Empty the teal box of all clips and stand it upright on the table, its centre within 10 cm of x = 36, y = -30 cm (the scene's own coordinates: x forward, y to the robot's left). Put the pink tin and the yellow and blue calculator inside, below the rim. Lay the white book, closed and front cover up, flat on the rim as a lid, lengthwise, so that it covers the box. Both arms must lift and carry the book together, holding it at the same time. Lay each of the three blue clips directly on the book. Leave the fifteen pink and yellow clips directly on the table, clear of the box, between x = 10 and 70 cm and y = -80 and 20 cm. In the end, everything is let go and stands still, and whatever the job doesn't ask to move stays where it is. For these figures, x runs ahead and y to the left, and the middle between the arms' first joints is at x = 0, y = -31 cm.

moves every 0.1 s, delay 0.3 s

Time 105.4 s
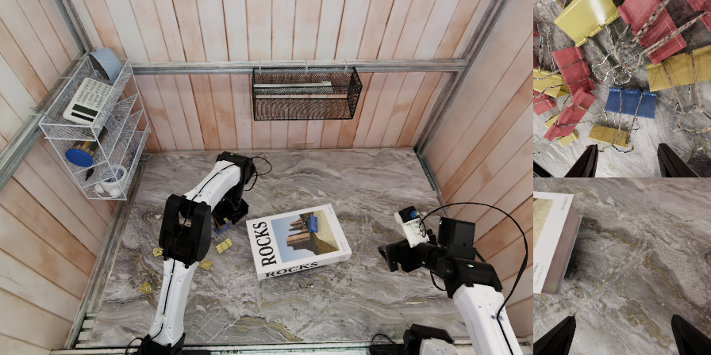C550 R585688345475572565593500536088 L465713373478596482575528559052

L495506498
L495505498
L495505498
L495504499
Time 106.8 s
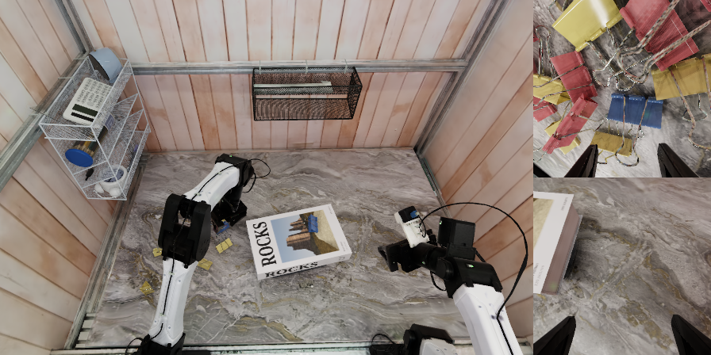C550 R585688345475572565593500536088 L463714373477595481576530558052

L500501501500500500489
L500501501500500500489
L500501501500500500489
L500495501
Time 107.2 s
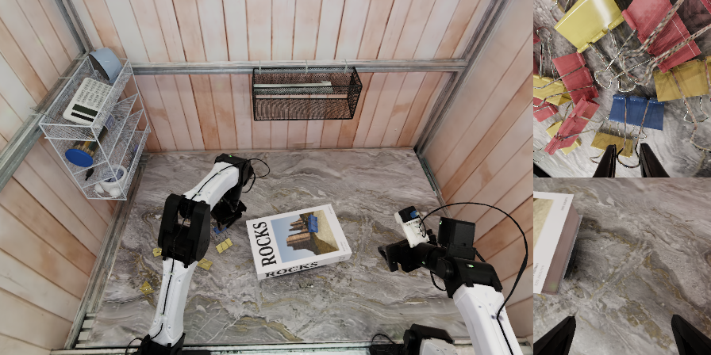C550 R585688345475572565593500536088 L463714373477595481576530558020

L500488501
L500479501501500500490
L499473499501500500490
L498469496503500500490
L498466495505500499490
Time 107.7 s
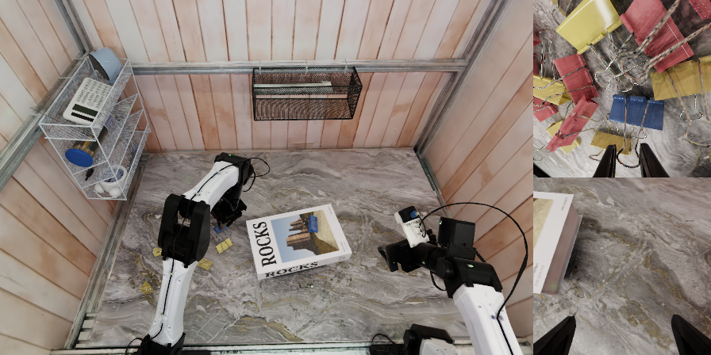C550 R585688345475572565593500536088 L463714373477596482576529558020

L498464496507500498490
L499462496508500498490
L498472495506500499490
L498483494
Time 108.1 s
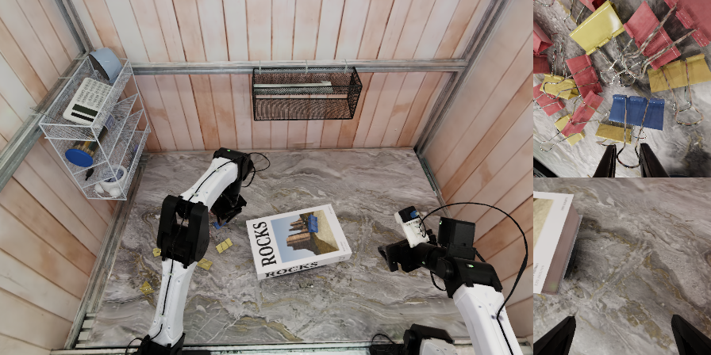C550 R585688345475572565593500536088 L463709374477596484576528558020

L498491494
L499493495
L499492496
L499492496
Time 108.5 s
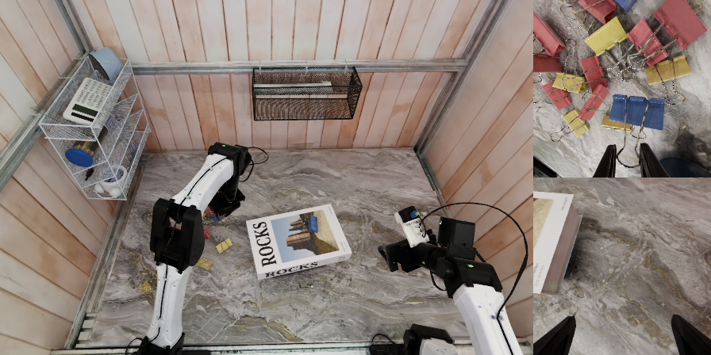C550 R585688345475572565593500536088 L463701375479597491577522560020

L500493497
L500495497
L500498499
hold
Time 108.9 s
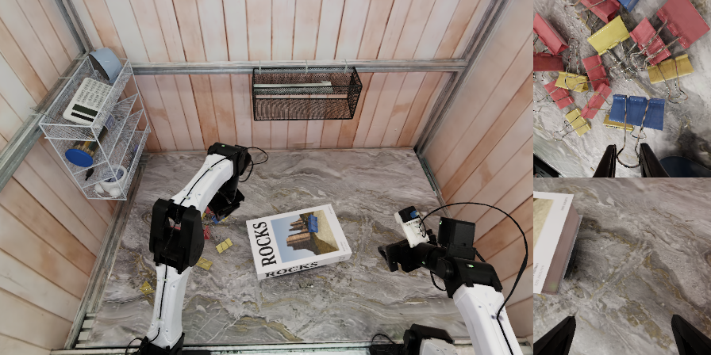C550 R585688345475572565593500536088 L463701374479597491577522560020

hold
hold
hold
hold
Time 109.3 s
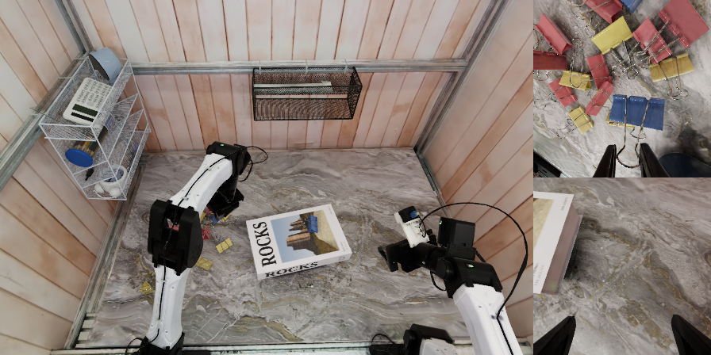C550 R585688345475572565593500536088 L463699373479597491577522560020

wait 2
L503493500501504500490
L505486499502508500490
L507474498503514500490
L510464497505519500490
L513458496507522499490
L514458494507524499490
L519468491505524500490
L524479489503524501490
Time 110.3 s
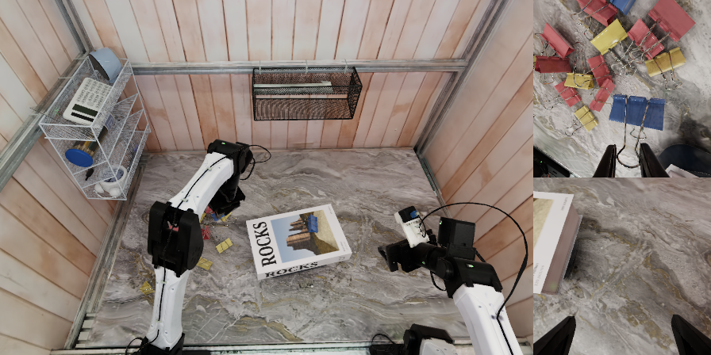C550 R585688345475572565593500536088 L464694373478597495583521552020

L530488487502524502490
L532492486502524502490
L532493485501524502490
L531493486502523501490
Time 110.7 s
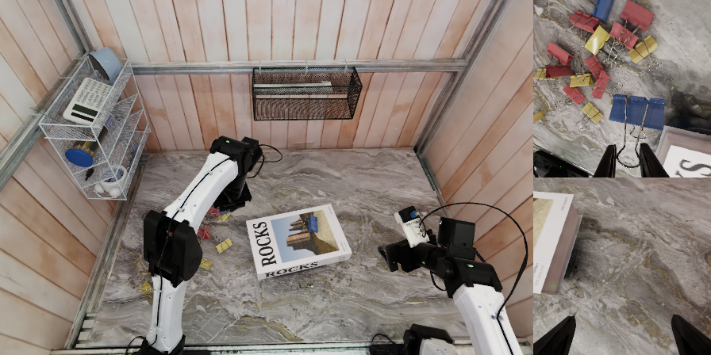C550 R585688345475572565593500536088 L470685369478597505592519533020

L532493487503523501490
L532493487503522500490
L533493488503523500490
L534493488503522500490
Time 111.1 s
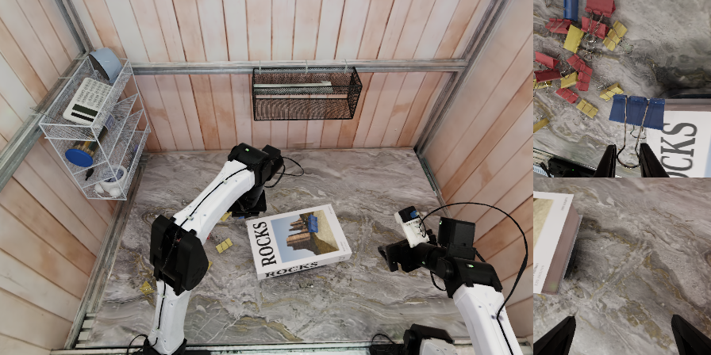C550 R585688345475572565593500536088 L481683363477597509597522511020

L534493489503522500490
L535492489503523500490
L536491490504523499490
L536492490503523499490
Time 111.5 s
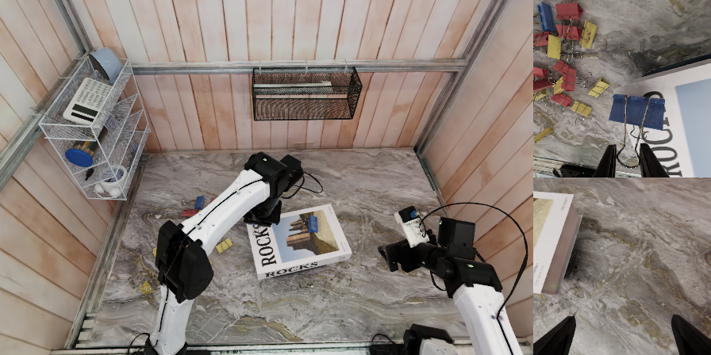C550 R585688345475572565593500536088 L489682358478597514597523491020

L536494489503523500490
L537494489503523500490
L537499489502521501490
L537504489501520502490
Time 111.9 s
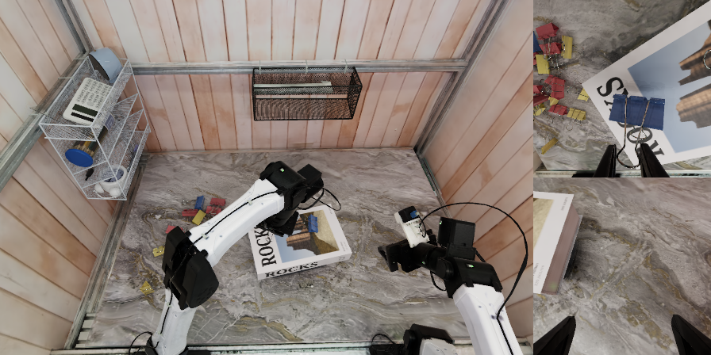C550 R585688345475572565593500536088 L499680353481596520592524470020

L533515491500515502490
L530523492500510502490
L524527495500506501490
L520530498500503501490
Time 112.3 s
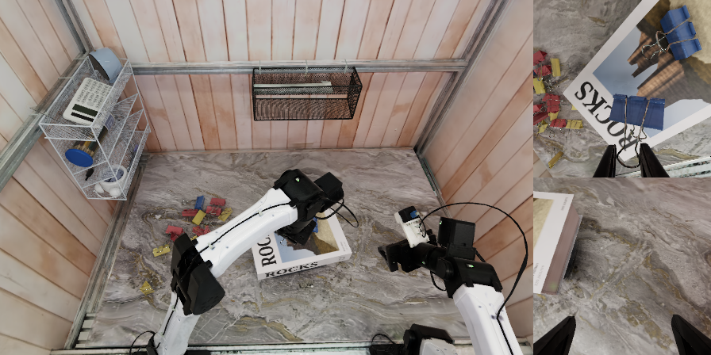C550 R585688345475572565593500536088 L511677347487596526583525450020

L515528502
L513524505
L512518505501501499514
L511514505501501499512
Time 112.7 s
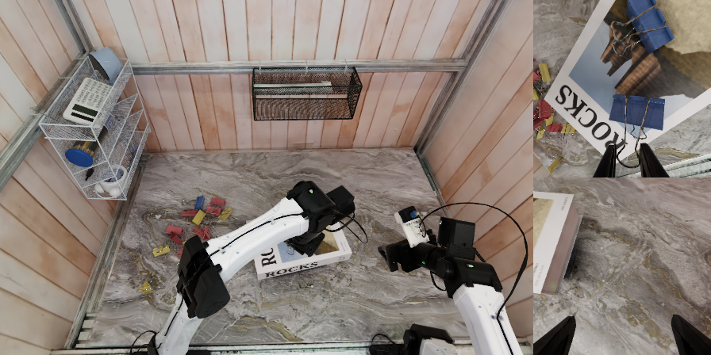C550 R585688345475572565593500536088 L515682343486596526579526445020

L510511504501501499509
L509510503
L508503503501501499500
L508497502502501498500
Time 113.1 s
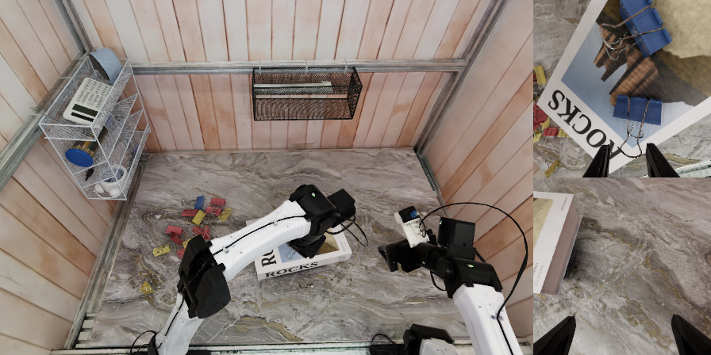C550 R585688345475572565593500536088 L516684344486596526579526445031

L505488504502499496511
L503479506503497494511
L494482511503492493507
L484488515502486494500
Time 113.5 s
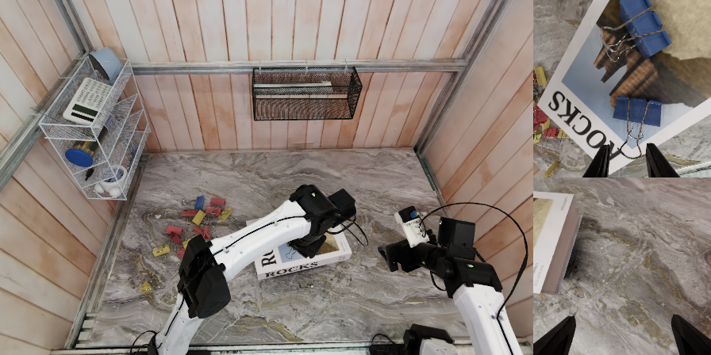C550 R585688345475572565593500536088 L517684344487595527579526445033

L475494519501481493500
L470495522501478492500
L470496521501477491500
L474496520502477489500
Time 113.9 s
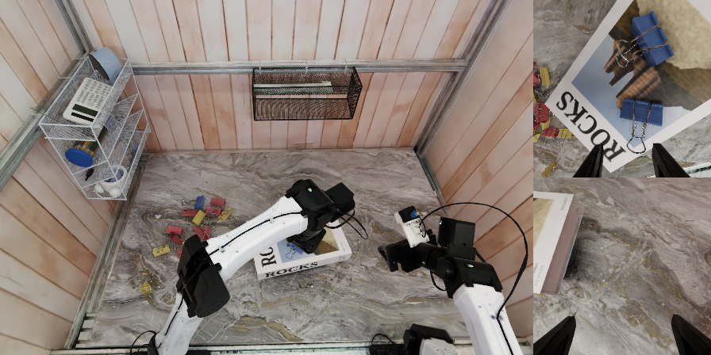C550 R585688345475572565593500536088 L515681347488595528583525450042

L477498520502478489500
L477498520502477488500
L478498522502477488500
L477498521502477488500
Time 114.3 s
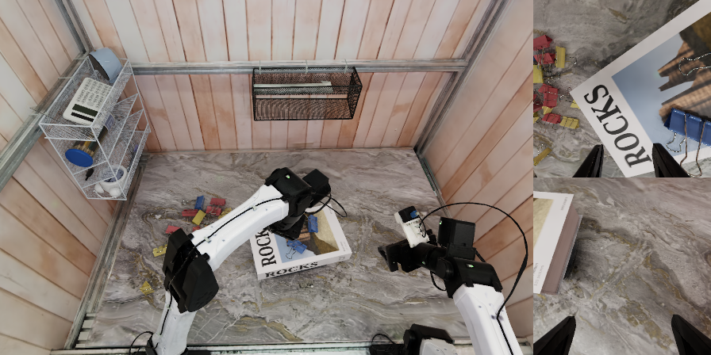C550 R585688345475572565593500536088 L503681353484596525593523471042

L477498521502477489500
L477498521502478489500
L477498521502478489500
L477498521502478489500
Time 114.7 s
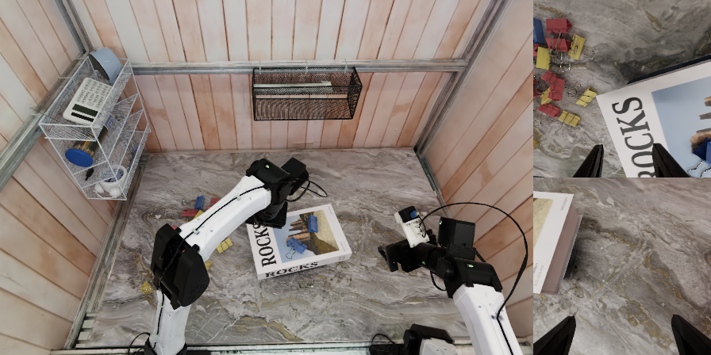C550 R585688345475572565593500536088 L493683360485596522598517494042

L477498520502478489500
L477498521503478489500
L477499521502477490500
L476499521502477490500
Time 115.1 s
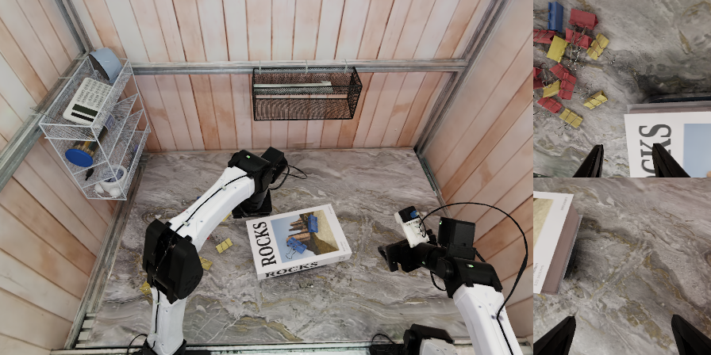C550 R585688345475572565593500536088 L484684367485597519598512516042

L477501522502477490500
L478502524502478490500
L479507525502478490500
L480512526501478490500
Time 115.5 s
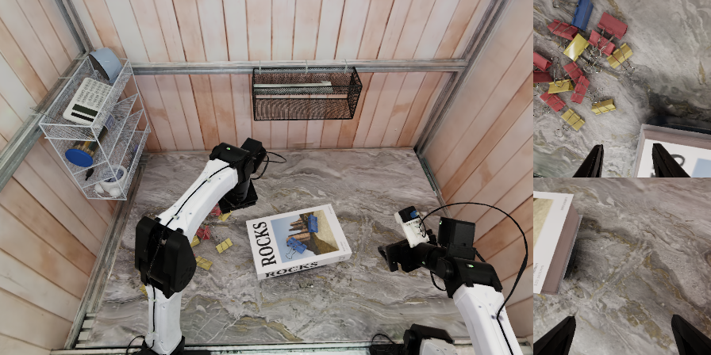C550 R585688345475572565593500536088 L474684372487598517592506539042

L480516526501478491500
L480516527501478491500
L480515527502477491500
L480514528502477490500
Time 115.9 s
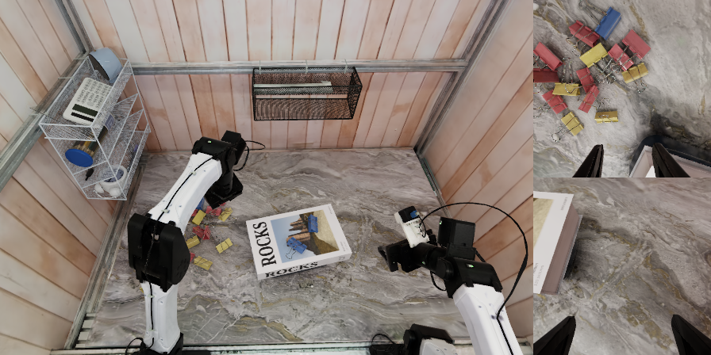C550 R585688345475572565593500536088 L464685378489598515581500559042

L479514528502477490500
L479515528502477491500
L478515527502477491500
L478516526502477491500
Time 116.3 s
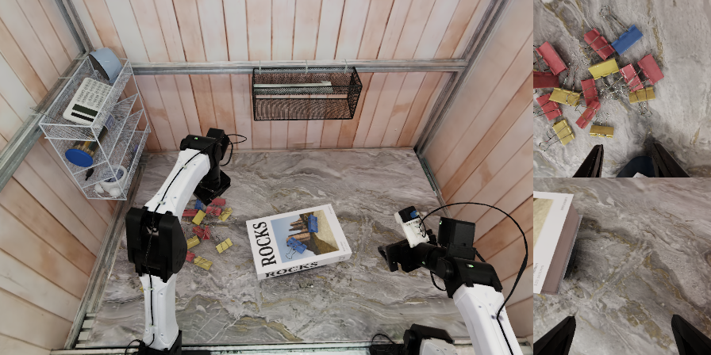C550 R585688345475572565593500536088 L456690384491599513565496576042

L478516526502477491500
L477516526502477491500
L477516526502477491500
L479515525501479491500
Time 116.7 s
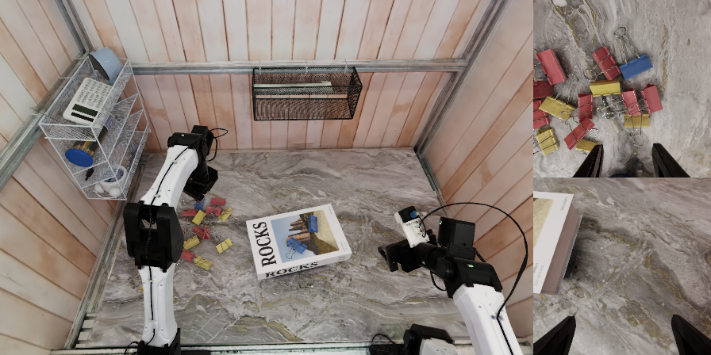C550 R585688345475572565593500536088 L447694391494599512546492589042

L486512519501484493500
L490513515501487493500
L493515510500490494500
L494515511500491494500
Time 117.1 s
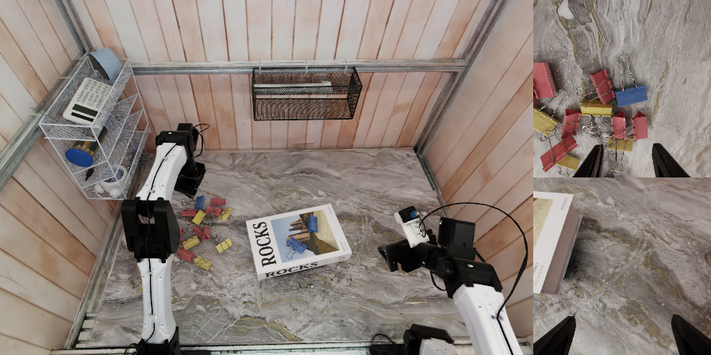C550 R585688345475572565593500536088 L439697397496599513527489596042

L493515512500492495500
L495514510500494496500
L497513509501496496500
L499513508501497497500
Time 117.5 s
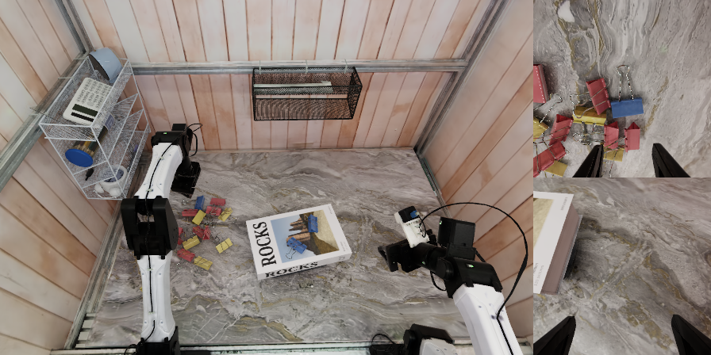C550 R585688345475572565593500536088 L435700400498599512515488598042

L499515508501498497500
L498518506500498497500
L498518504499498497500
L499516504499498497500
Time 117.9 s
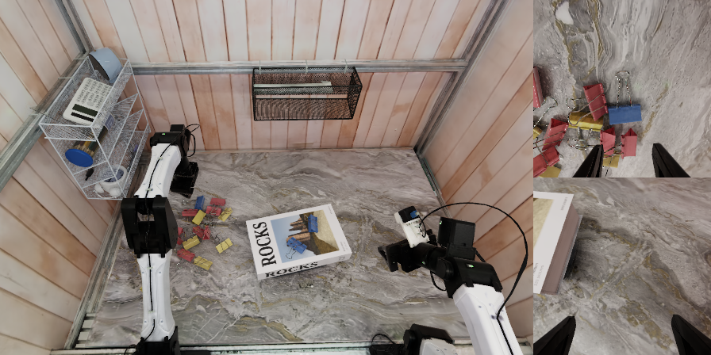C550 R585688345475572565593500536088 L434702401499599512512488599042

L500513504500498497500
L500512503499499497500
L500512502499499497500
L501510503499499497500
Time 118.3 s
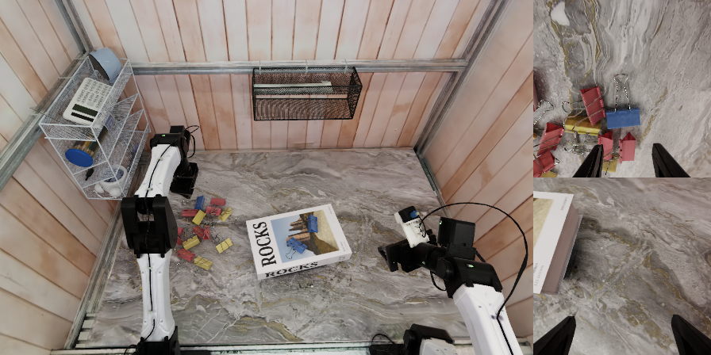C550 R585688345475572565593500536088 L433703402499599513511487599042

L500509503
L500507502
L500502502
L501497502
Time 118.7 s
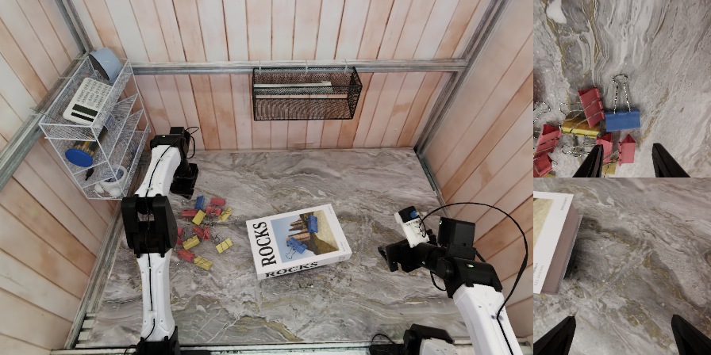C550 R585688345475572565593500536088 L433705402500599512510488599042

L501496501
L500496501
L500496501
L500496501
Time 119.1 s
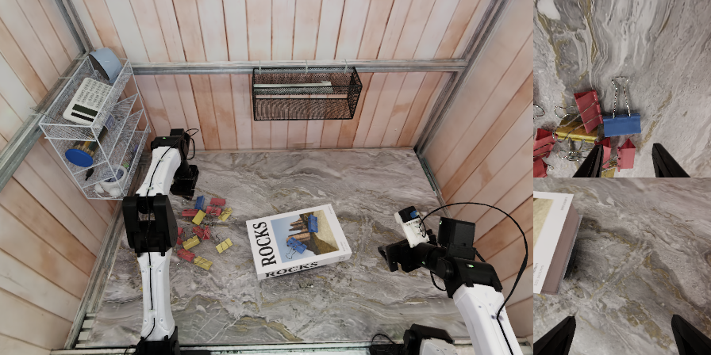C550 R585688345475572565593500536088 L433707403502599512509488599042

L500497500
L500498500
hold
hold
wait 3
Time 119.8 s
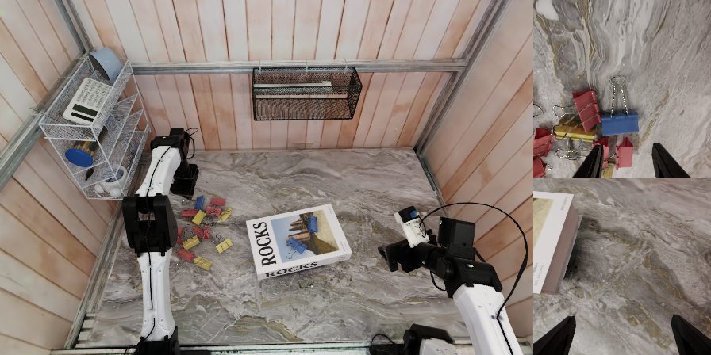C550 R585688345475572565593500536088 L433707403502599513509487599042

L498505498501500500500
L497510498503501500500
L496517498504501500500
L495514503507502500500
L495509509508502500500
L497505511508502500500
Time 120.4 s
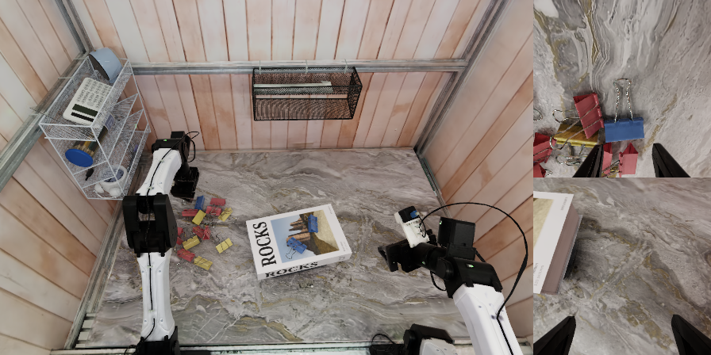C550 R585688345475572565593500536088 L433710402502599511509489599042

L499504510506502500500
L500505506504502500500
L500506504502502500500
L500507501
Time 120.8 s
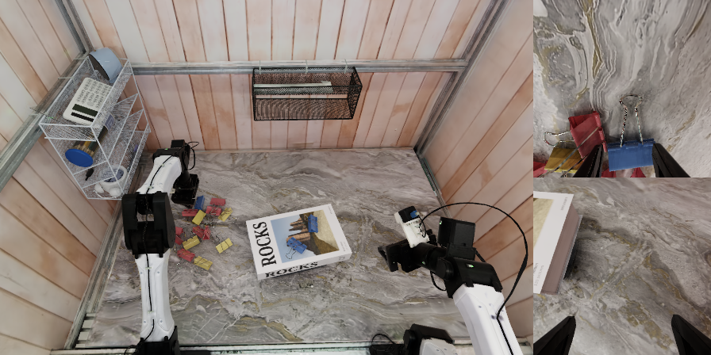C550 R585688345475572565593500536088 L432717401501599512509488599042

L500509501
L500512501
L501515501
L501515500
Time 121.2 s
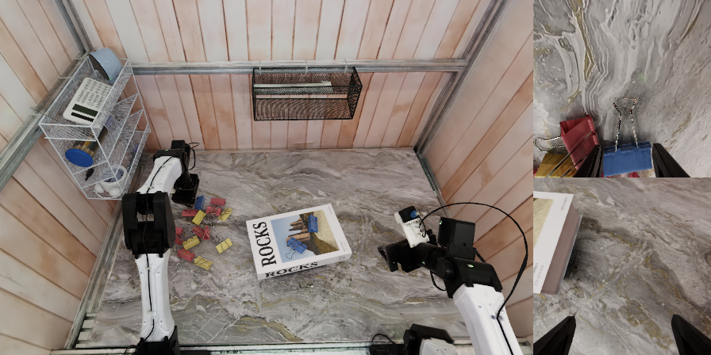C550 R585688345475572565593500536088 L432718403501599514509486599042

L501515498
L501515497
L501515496
L501514496
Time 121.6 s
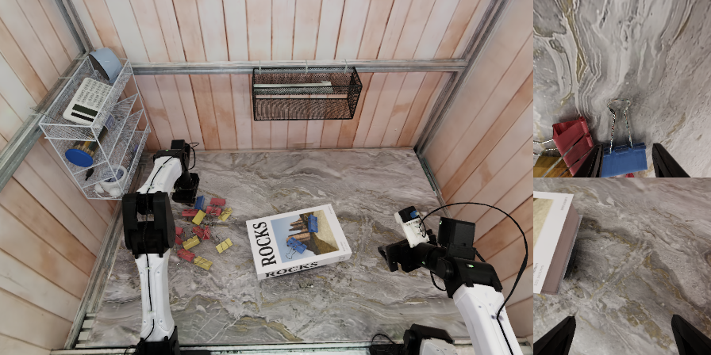C550 R585688345475572565593500536088 L432718404501599516509484598042

L501514496
L501512497
L501507499
L501502500
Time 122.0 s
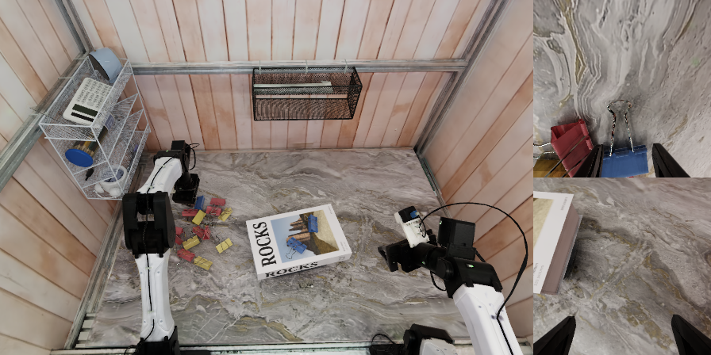C550 R585688345475572565593500536088 L432719404501599516509484598042

hold
hold
hold
L500498500500499500466
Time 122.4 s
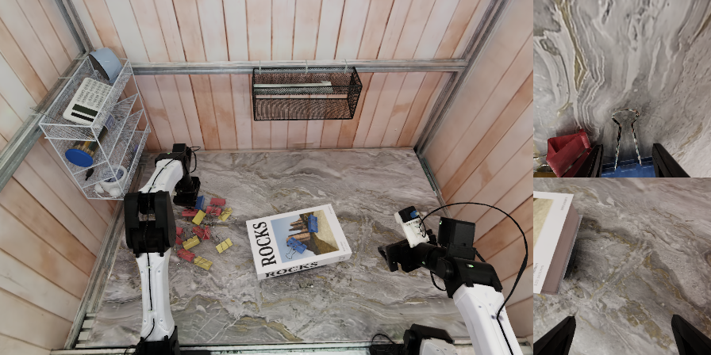C550 R585688345475572565593500536088 L432722403502599514510486598042

L500499500500499500466
L500498500501499500482
L500498500500499500486
L500499500500499500486
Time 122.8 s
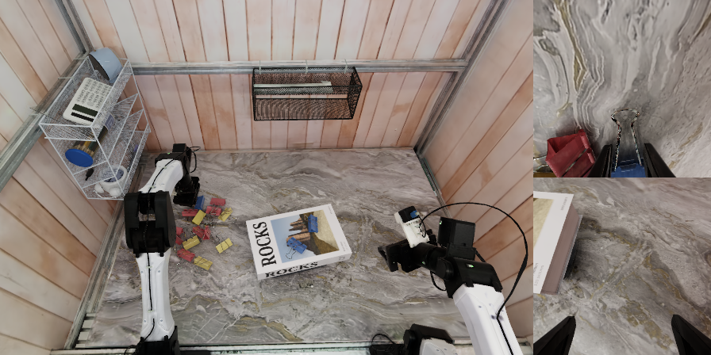C550 R585688345475572565593500536088 L432722403502599514511486598026

L500498500500499500486
L500492500
L500486500
L500477501
L500468502
L500462503
L500461501
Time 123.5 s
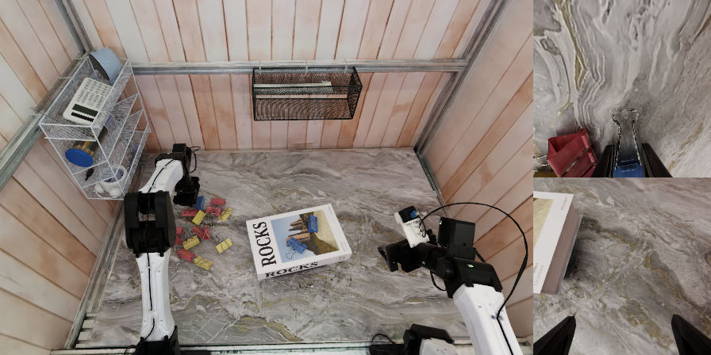C550 R585688345475572565593500536088 L432722403502599513511486599023

L500464498
L500468497
L500477496
L500484497
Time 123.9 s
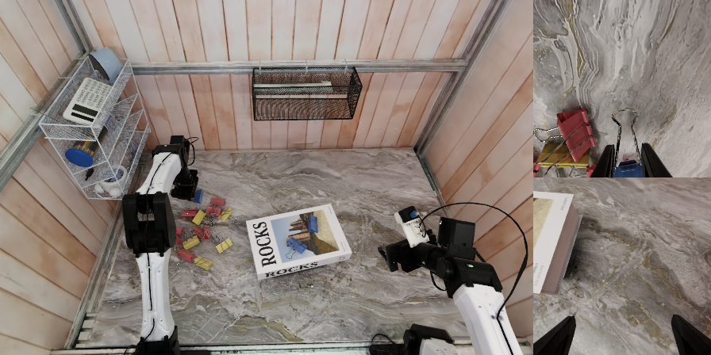C550 R585688345475572565593500536088 L432713404502599515511485598023

L500491497
L500492498
L500492500
L500493501
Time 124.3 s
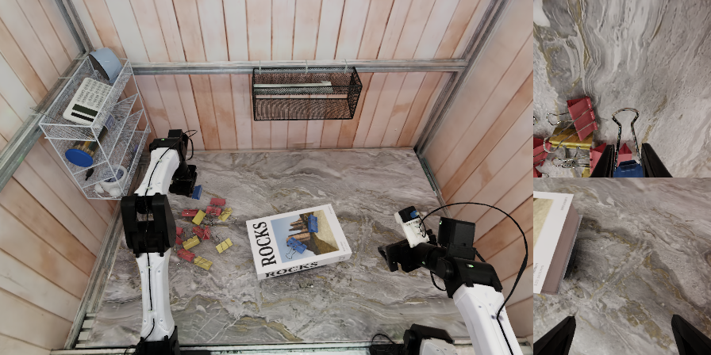C550 R585688345475572565593500536088 L432708404502599514510486598023

L500494501
L500496501
L500496501
L500497501
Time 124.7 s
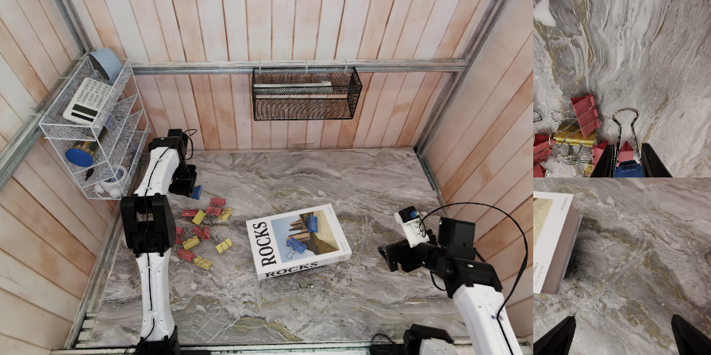C550 R585688345475572565593500536088 L432707403502599514510486599023

L500497501
L500498501
L500498501
L499498501
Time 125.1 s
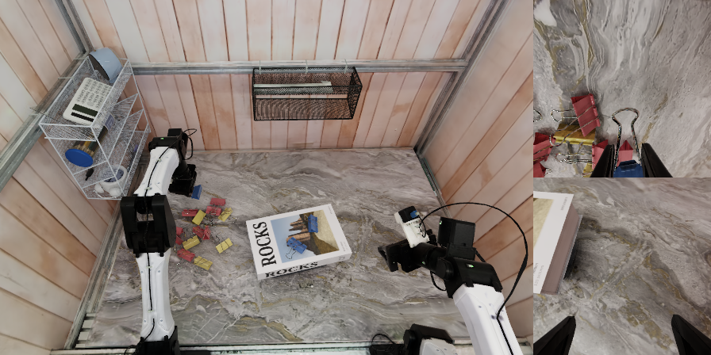C550 R585688345475572565593500536088 L432707403502599514510486599023

L499498501
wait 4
L506496496501502500490
L513493492501503500490
L521488486500504500490
L527484484501506500490
L532482482501506500490
L532484481500506500490
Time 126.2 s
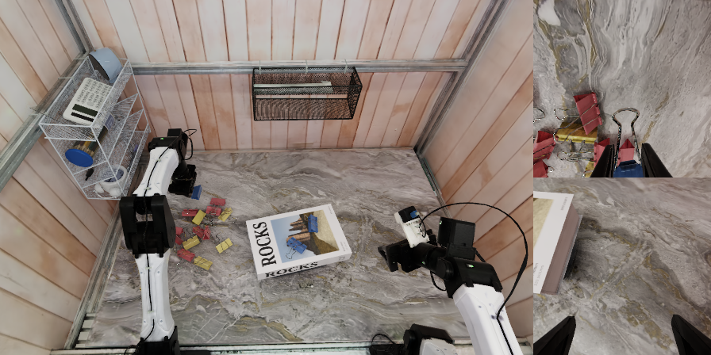C550 R585688345475572565593500536088 L433706402502599514510486598023

L529486481500505500490
L528488480499505500490
L527489478499505501490
L528488478499505501490
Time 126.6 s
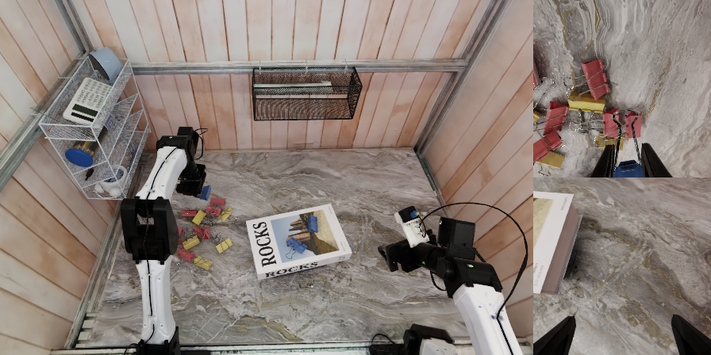C550 R585688345475572565593500536088 L443700397503599516517484597023

L528487478499505501490
L527487478498505501490
L526488477498505501490
L526489476498504501490
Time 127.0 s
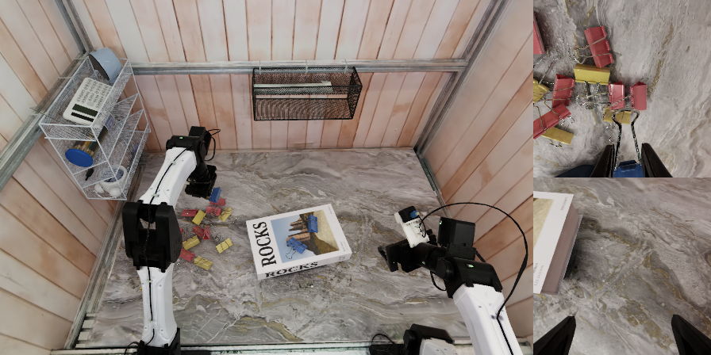C550 R585688345475572565593500536088 L452695392504599516523483596023

L526489475498504501490
L526489476498504502490
L525490476498505502490
L525491476497505502490
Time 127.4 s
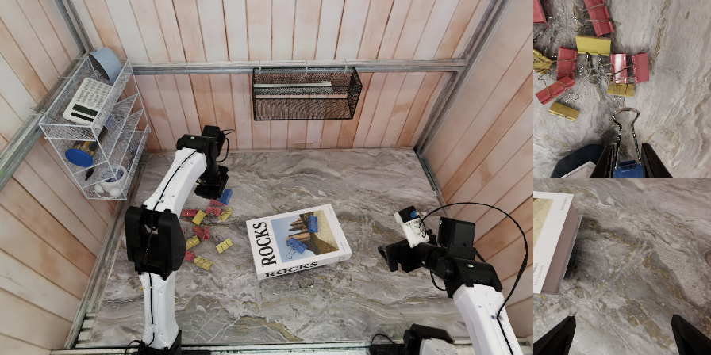C550 R585688345475572565593500536088 L462689387506598516529483594023

L525494477498504502490
L526495477498504501490
L528497478499504501490
L528500477499504501490
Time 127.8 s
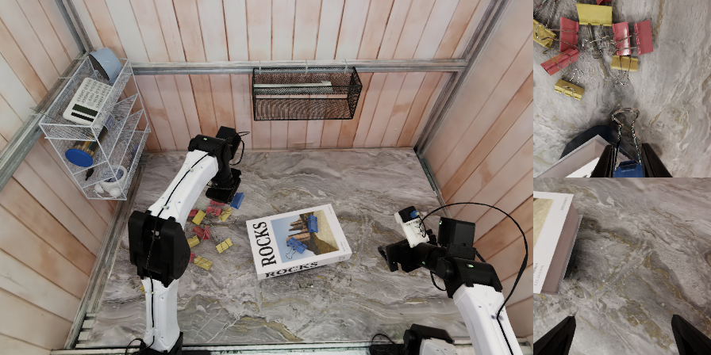C550 R585688345475572565593500536088 L472685380506599515536484592023

L527503476499504502490
L527505476499504502490
L527505478499504502490
L527504480500504501490
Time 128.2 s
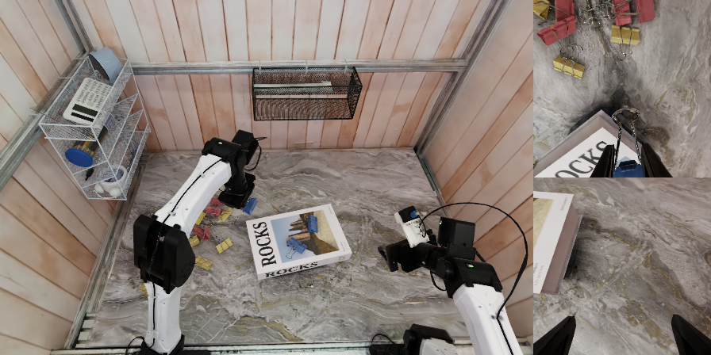C550 R585688345475572565593500536088 L481683375508599515540483590023

L525509481
L524515482500501501490
L519520486
L516523491
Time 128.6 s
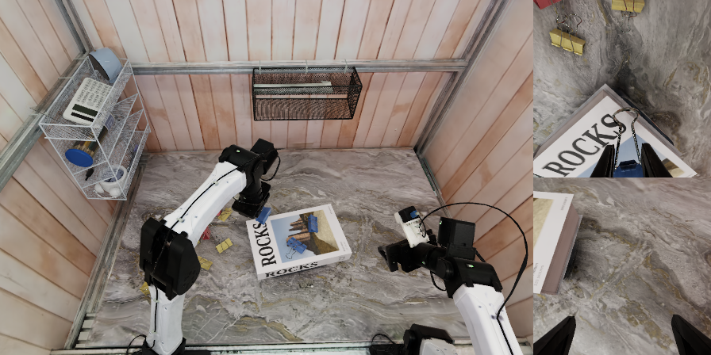C550 R585688345475572565593500536088 L491684368508599513546485587023

L509521496
L504518500
L502511502502499500514
L501507502502500500512
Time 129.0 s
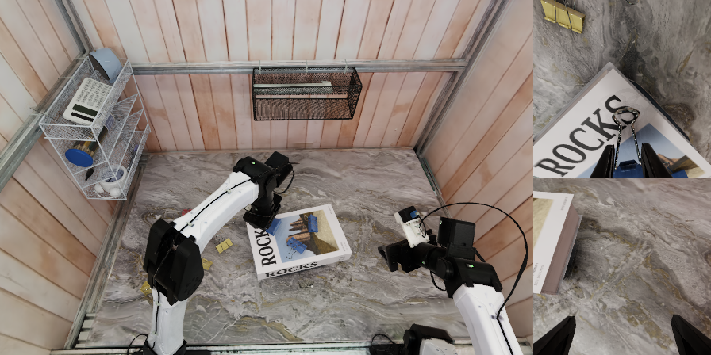C550 R585688345475572565593500536088 L498690362507599511548487587023

L500503501502500500510
L499504500
L498500499
L498495498
